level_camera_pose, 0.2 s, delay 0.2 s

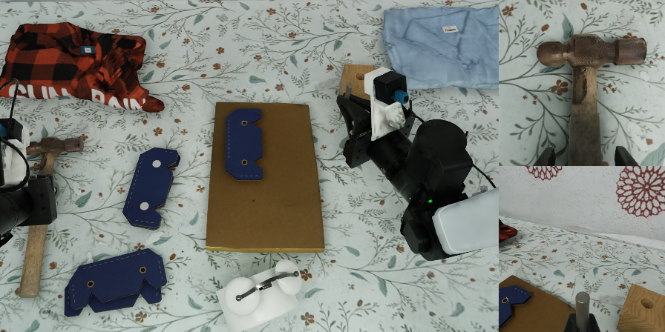R 153 579 424, -47 12 87, 88 0 47, 7. L -321 664 315, -4 80 60, 100 0 7, 47. Camera 696, 1 88 48, 100 -1 0
R538645356453512587588500547007 L420666329496580560600500507047

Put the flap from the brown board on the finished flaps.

R538645356453513587588500547000 L426650329494582558599500511055
